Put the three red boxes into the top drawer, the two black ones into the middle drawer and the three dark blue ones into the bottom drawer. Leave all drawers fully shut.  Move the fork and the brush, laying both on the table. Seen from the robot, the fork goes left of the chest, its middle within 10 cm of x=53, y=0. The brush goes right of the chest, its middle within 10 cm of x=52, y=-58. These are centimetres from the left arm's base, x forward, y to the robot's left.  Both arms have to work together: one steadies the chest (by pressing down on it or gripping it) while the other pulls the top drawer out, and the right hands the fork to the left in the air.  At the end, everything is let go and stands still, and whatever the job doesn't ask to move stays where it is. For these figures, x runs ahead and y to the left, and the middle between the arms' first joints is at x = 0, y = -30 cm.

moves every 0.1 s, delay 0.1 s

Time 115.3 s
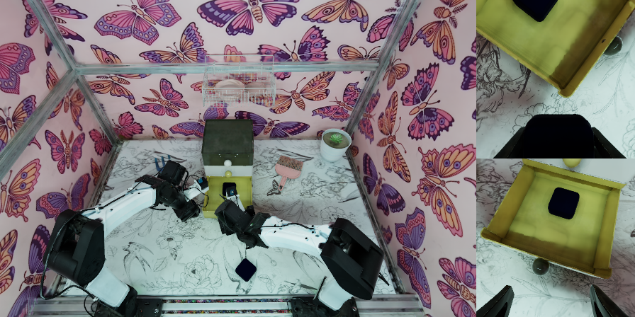C551 R496702349479575563594499533078 L458704358532592523563498422058

R524520417481469489505 L519484529503451501490
R525525418482469488500 L519494527502456502490
R524525424484471489500 L513499521501467502490
R523523430486474489500 L510497518502476502490
R518517447489480492500 L503496513503486502490
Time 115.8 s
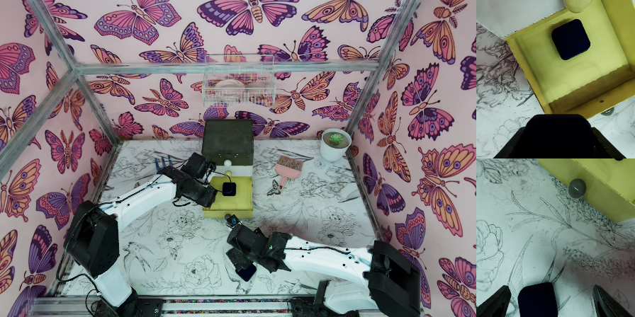C551 R503707318470588537575498567083 L469699367518592534591497459058

R513512461492485495500 L500496508504493502490
R510509477495491497500 L498497505504496502490
R509507484496494498500 L497498505504497502490
R507506489497496499500 L497498505504497502490
R507506491497496499500 L497498505504497502490
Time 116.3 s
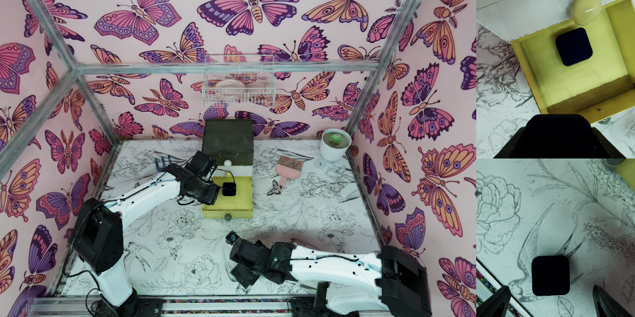C551 R504709311470590530568498574083 L470699368517592535593497463058

R507505491497496499500 L497498505504497502490
R506505491497496499500 L498498504504497502490
R505504493497497499500 L499498504503498501490
R503503495 L500499503
R502502497
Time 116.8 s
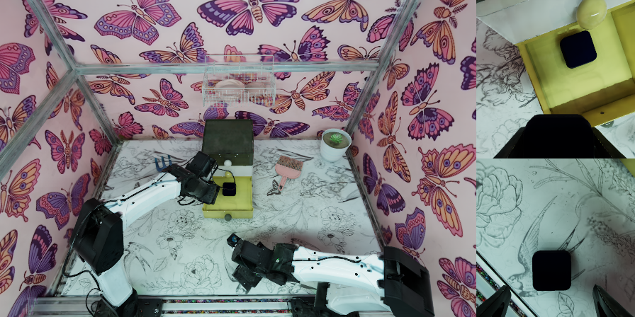C551 R506710309470591527565499576083 L470698369514591538594500465058

hold
hold
hold
hold
hold
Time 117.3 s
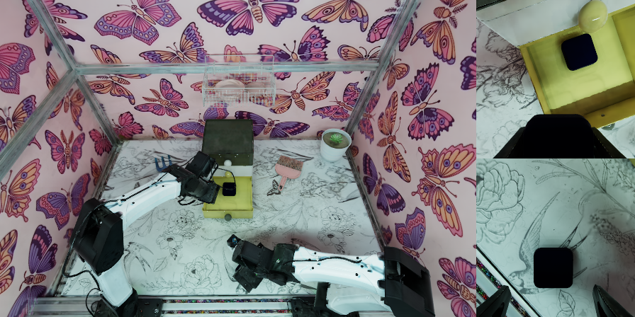C551 R506710308470592526565500576083 L470698369514591539594501466058

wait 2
R494505506501501502500 L508499499498500499490
R488510510502502504500 L515499498497499498490
R485521512502501505500 L536496500495499495490
R483529514503501506500 L553494503494499493490
R486531512502501505500 L566496508494500491490
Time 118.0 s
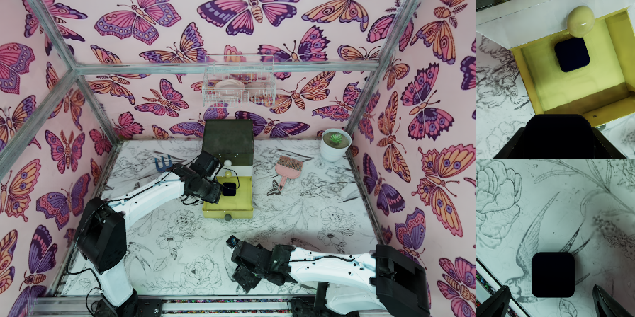C551 R505715309469591526565500576083 L475697370515591538594498466058

R487528510502501504500 L570499508494500490490
R488519508502501504500 L559515509496500490490
R491513506501500503500 L548529509497500489490
R493507505 L526544508498500492490
R495505505501501502500 L514550510499499493490
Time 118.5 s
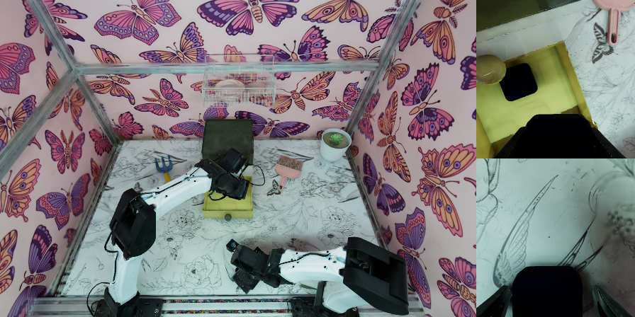C551 R504726311470591527566500575083 L500702374528589535592485465058

R496506503 L505552505499500496490
R498508503 L504548504499500498490
R500509502500501499460 L503539504
R502509501499501498460 L503532504500500498490
R505510499498500497460 L501524502499500499490
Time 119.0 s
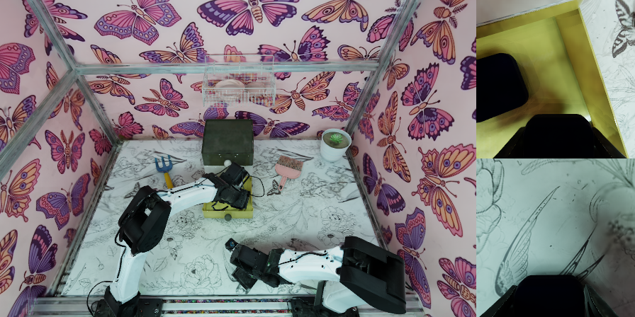C551 R503726312467590528566500575062 L499718373528590534592485465058

R507510497498500496460 L501519502
R511503494497500495460 L500514501498500500514
R515497491497500493460 L499512500498500500512
R525485488496504491490 L499511500497500501511
R531473487496509491490 L499511499497500501500
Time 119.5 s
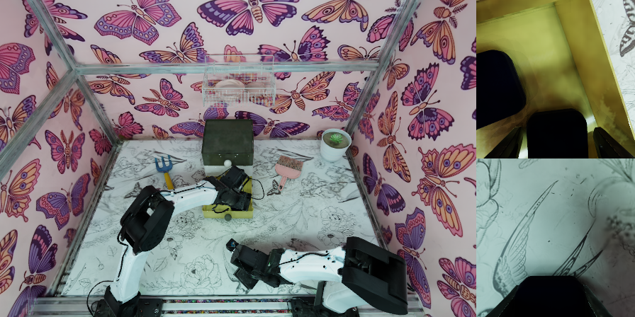C551 R505725311470592527566499575058 L500721373528590534592484465069

R536459486499517494490 L498501499497500502500
R542452486501523496490 L498490499497499503500
R543456492501524497490 L497475501499498503500
R541461500501524498490 L498463502502497502500
R526470525501517500490 L494449500511491499500
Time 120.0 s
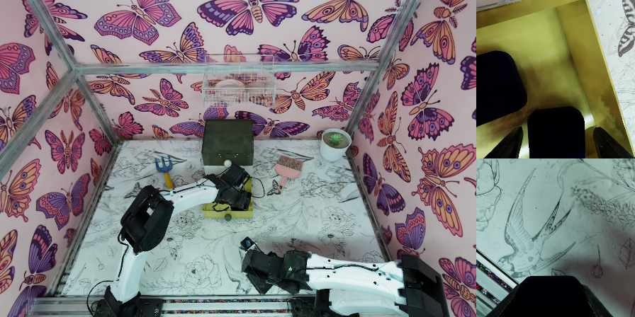C551 R517709305476592530577500564059 L500719373527591533593485466069

R512475545502510502490 L490433498521485496500
R503480567503507502490 L486425487534478492496
R494482575504502502490 L485425480544473489500
R491484580504501503490 L483453472548470489493
R491483582504502504490 L482475471550468489495
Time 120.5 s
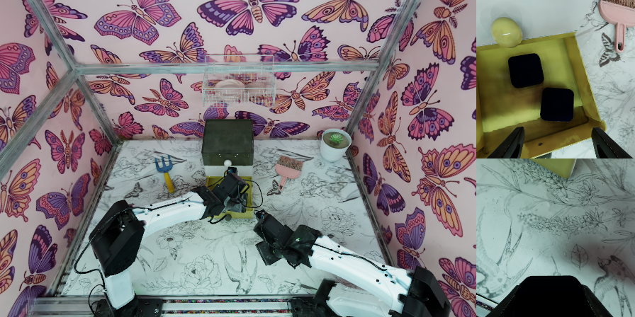C551 R525703328485593534589498545058 L494700362520572566598491480064

R492483583504502504490 L480505472545471492495
R493484583504503503490 L479520473541474495500
R494486579504503502490 L485520482531481497500
R496487573504504502490 L489520487521487500500
R496489558503503502490 L494506495512492499500
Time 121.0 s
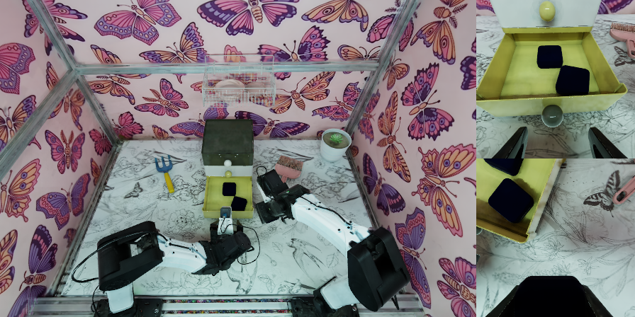C551 R526700358488593536593498536059 L489714347504541591600500496060

R496491545503503502490 L496499499507496499500
R496494526503501502490 L497497501504497500500
R497496514 L496500500502498501500
R497497509 L497500500502498502500
R497497509 L497500499502498502500
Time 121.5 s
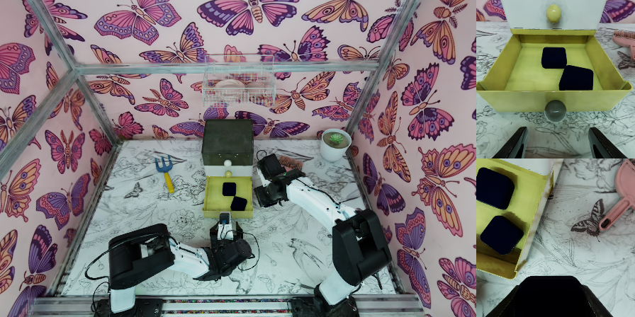C551 R525698367488592537594498534059 L489714347502537593600498498060

R497497509 L497500500502498502500
R497497509 L497501499
R497496509 L498501500
R497497508
R498498505
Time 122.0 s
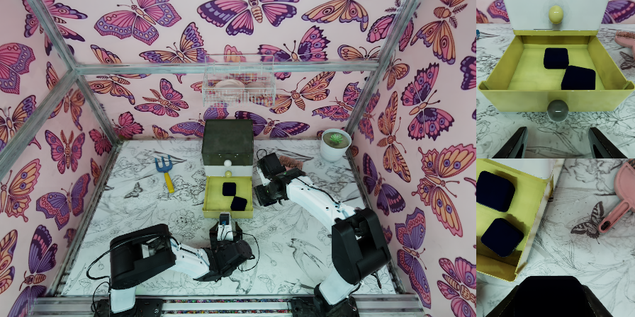C551 R525698369488592538594499534059 L488714347500536593600500500060

R499499502
hold
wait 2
R492499496498503500490 L495497499499501500500
R484498492497505500490 L490494498
R466493486496506501490 L475486495499501502500
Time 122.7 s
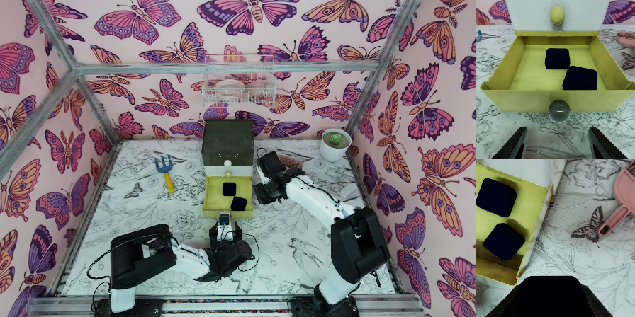C551 R524697370487591539594500533059 L487714347500535593600501500060

R451490480495506502490 L463477494
R437486478495505503490 L453469493499502502500
R432484479495506504490 L447468493498502503500
R432493488496504505490 L447472493497502504500
R434502496496502507490 L450476492497502504500
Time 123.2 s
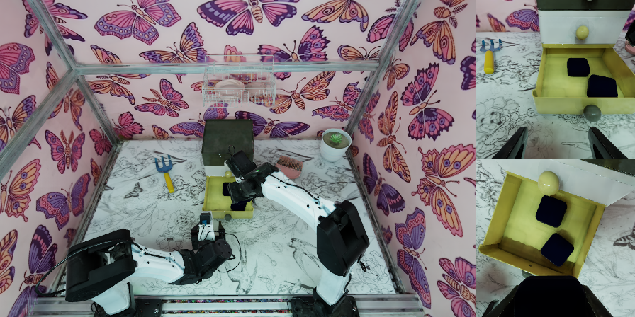C551 R494689365478590537593508535059 L469702344499534594600499501060

R448523517497503507490 L462484494497502503500
R456536533499503508490 L472491495497502503500
R468548535500502507490 L485499497497503503500
R476552531501501505490 L492504498497503503500
R488550519500501503490 L496506499497502503500
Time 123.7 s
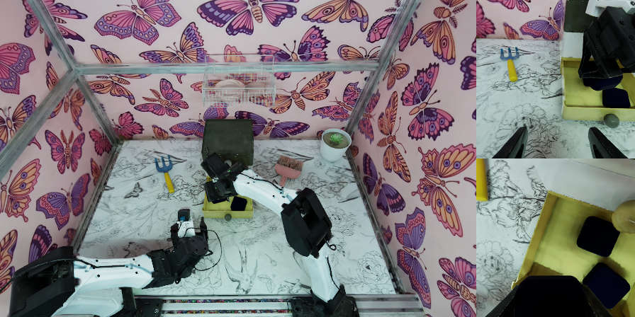C551 R478703373473590534593515534059 L460695343499533594600498502060

R495549509 L497505499497502502500
R500543500499500500490 L497504499498502502500
R503540496 L498504499498502501500
R503529496499500498490 L498503500
R505522495499500498490 L498502500
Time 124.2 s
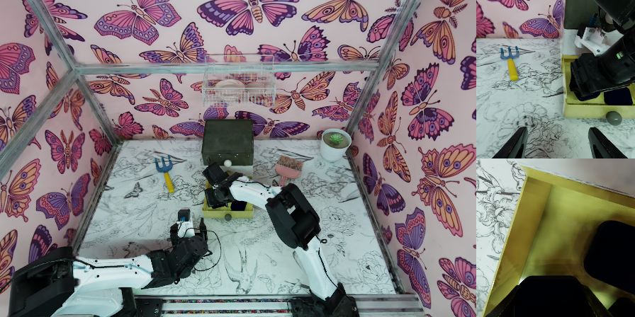C551 R476719376472590534593516533059 L459696343499534594600499501060

R505514496499500498514
R505512495498500498512
R506511494498500497511
R506511494497500497500
R506501494497500497500
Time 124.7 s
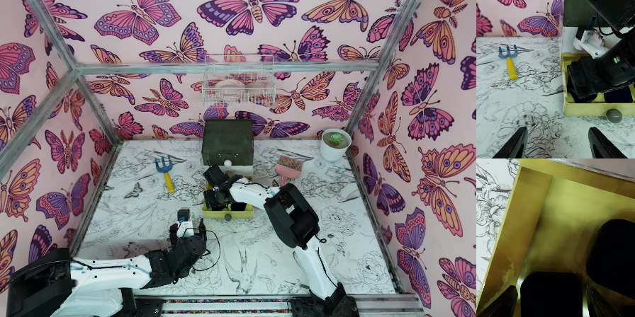C551 R476721376472590534593516533070 L459697343501536593600500499060

R506491494497500497500
R507479493497500496500
R507467492497500496500
R507455484499501496500
R507447475500501497500
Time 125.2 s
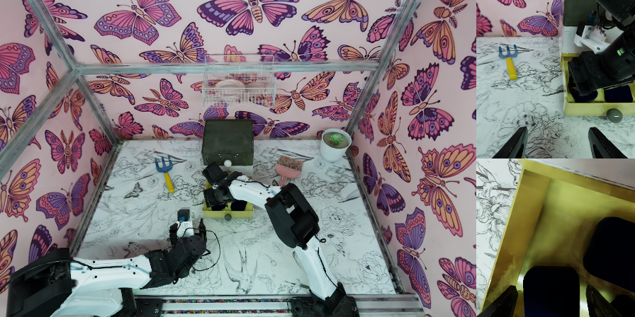C551 R477718375474591531593515533070 L459697343501536593600500499060

R513443466502501497500
R515443459504500498500
R533458465505498497500
R552475473503498495500
R571489487503498493500
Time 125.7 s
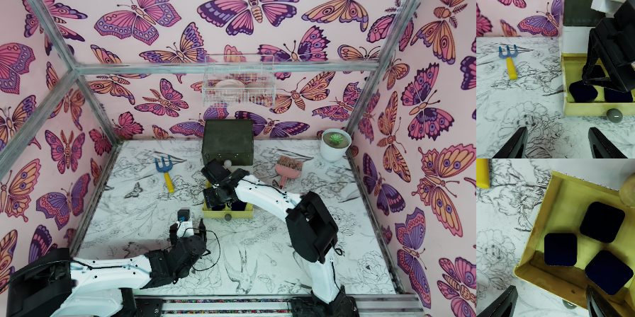C551 R483699363474590534592513536070 L459697343501536593600500499060

R581494500503498493500
R585494504503497493500
R580492504504495495500
R577493502504493495500
R576494500504493495500
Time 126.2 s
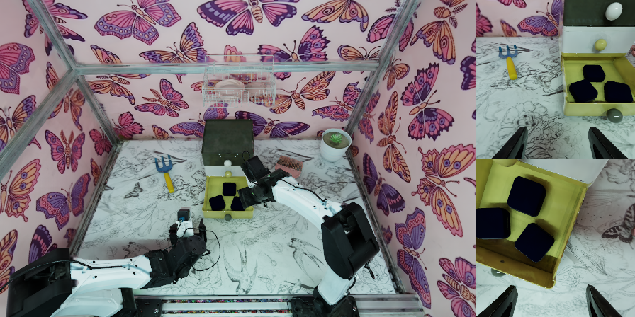C551 R515699366483592535594504534070 L459697343501536593600500499060

R569495501503494496505
R562495500503495497505
R544496498502497498500
R531497495501499499500
R513497494
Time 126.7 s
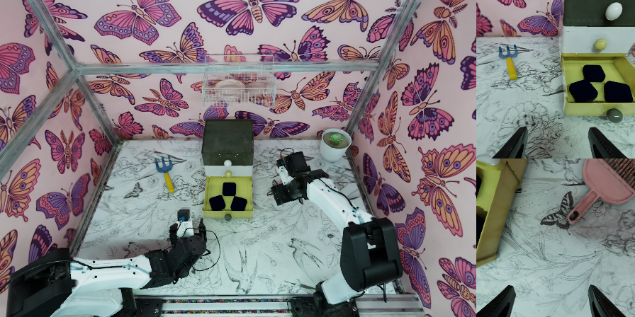C551 R543698369488592538595499532074 L459697343501536593600500499060

R503497493
R499497492
R499497492
R500497492
R500497493
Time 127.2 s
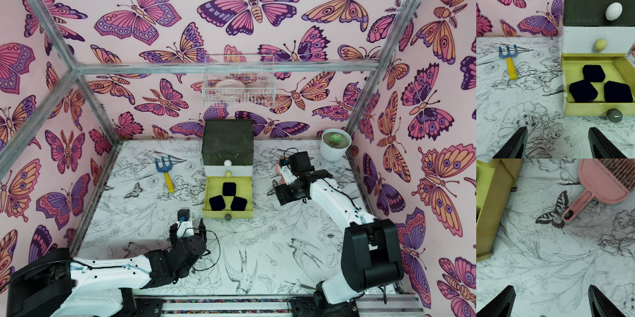C551 R545698369488592538594499533074 L459697343501536593600500499060

R500498494
R500499496
R500502496
R500502497
R500501498
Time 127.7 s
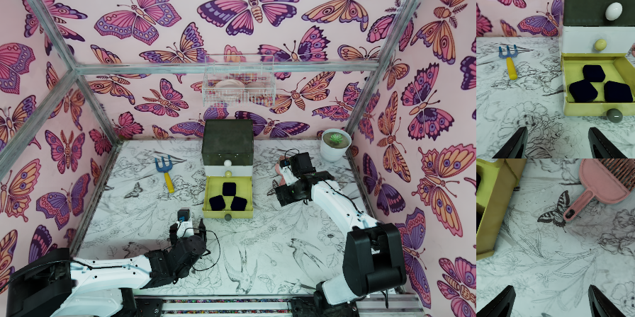C551 R545698368487591539594499534074 L459697343501536593600500499060

hold
hold
hold
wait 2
L512497502502499497500
L524494505504497493500
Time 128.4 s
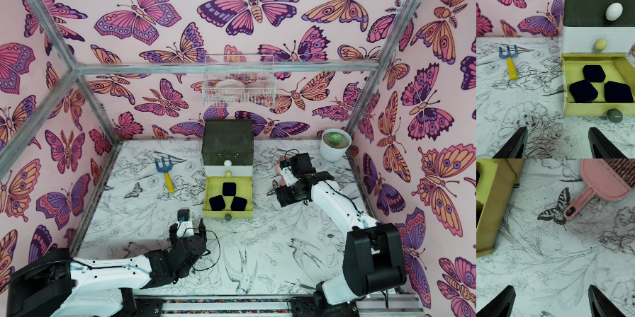C551 R545698367487592538594500534074 L459697343500535594600500500060

L544500508504498493500
L561502510504499491500
L570511511503500491500
L572519511503500491500
L562528517502502493500
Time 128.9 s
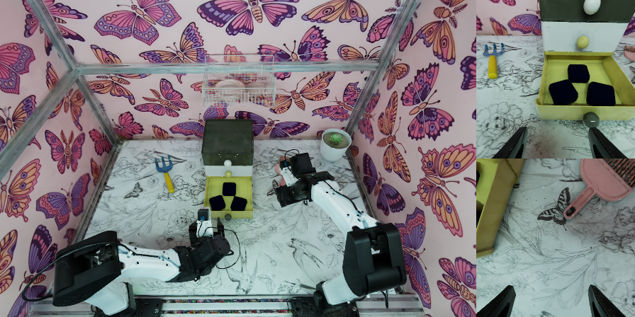C551 R545698367487592538594500534074 L475702346499534594600499501060

L552535522501503495500
L535531533501504497500
L527525542501505498500
L518514552500506499500
L517507557500506500500
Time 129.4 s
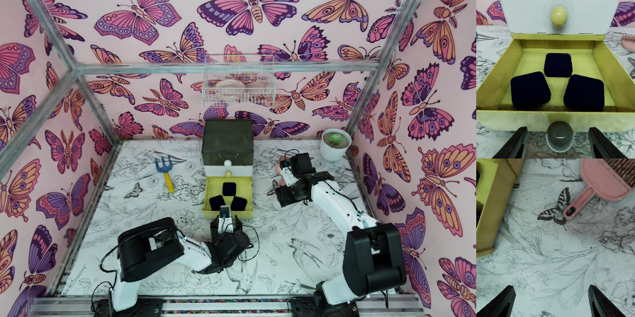C551 R545698367487592538594500534074 L488716357499534594600499502060

L516503559500507500500
L514503561500506501500
L512505558499506502500
L511508557498506503500
L510508550498506502500
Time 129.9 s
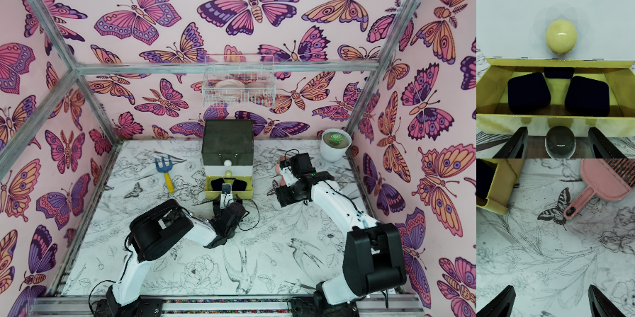C551 R545698367487592538594500534074 L488717383498534594600499503060

L509508544498505502500
L509508532498504501500
L509508523498504501500
L508508514498504501500
L508508510498504501500
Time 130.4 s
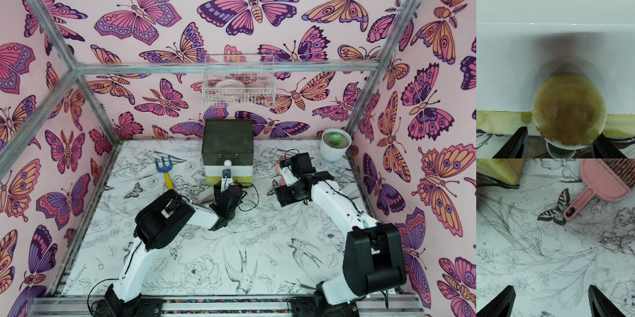C551 R545698367487592538594500534074 L488717396498535594600500503060

L507507508499503500500
L506506508
L503503499500501499500
L501499490
L499494476499500499500
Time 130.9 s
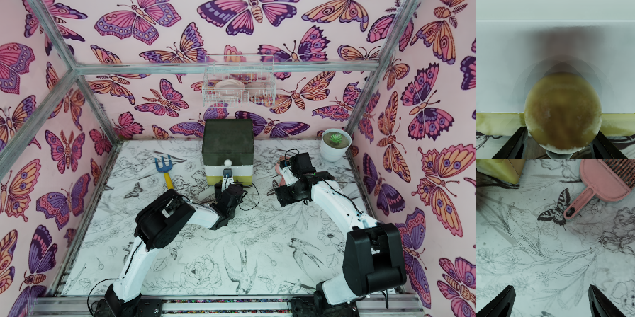C551 R545698367487592538594500534074 L488718396498536593600501502060

L498485463499499499500
L503470456501500498511
L508461453502501497511
L509467461502502497511
L508477471501502497505
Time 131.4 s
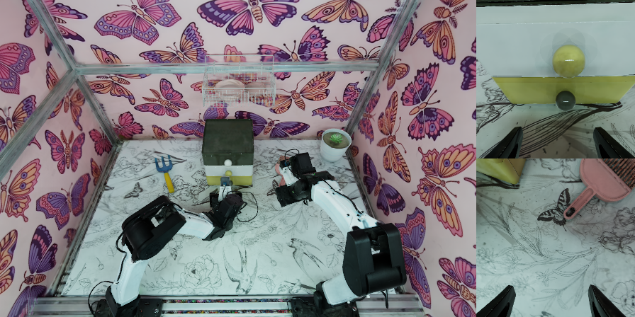C551 R545698367487592538594500534074 L487710380498536593600502501072

L505490484
L503498491
L503499495
L504498496
L505497496
